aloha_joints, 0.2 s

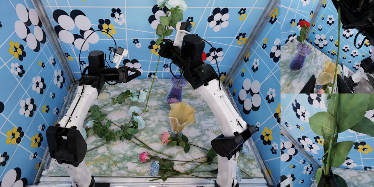R joints 31 116 141 -27 3 30, 500 -23 505, 89 45 -4, 38 -78 -50, 3. L joints -8 102 101 -15 69 -18, 422 83 394, 20 -97 -11, -81 -23 55, 36. Camera -114 67 888, 64 0 -77, 1 -100 0
[-0.146, 1.780, 1.766, -0.260, 1.204, -0.317, 0.39, 0.548, 2.022, 2.460, -0.472, 0.060, 0.519, 0.03]

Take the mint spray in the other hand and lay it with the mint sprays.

[-0.177, 1.754, 1.805, -0.318, 1.226, -0.414, 0.39, 0.576, 2.015, 2.421, -0.502, 0.049, 0.613, 0.00]
